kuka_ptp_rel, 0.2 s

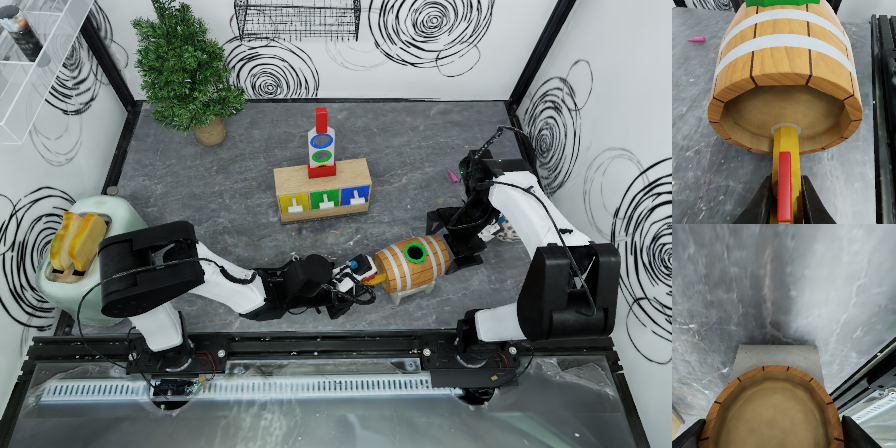R joints 2 77 55 -73 -19 72, 188 -247 108, -9 30 -95, -95 -32 -1, 91. L joints -73 97 29 39 -2 -1, 133 -89 66, 30 -81 -51, -94 -35 0, 18. Camera -199 -8 881, 51 -2 -86, -2 -100 1

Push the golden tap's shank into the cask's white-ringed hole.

R: PTP_REL {A1 -0.06, A2 -0.12, A3 -0.01, A4 -0.02, A5 0.09, A6 0.07}
R: GRIP(50.1)
L: PTP_REL {A1 -0.06, A2 -0.51, A3 -0.69, A4 0.16, A5 -0.07, A6 -0.03}
L: GRIP(0.0)
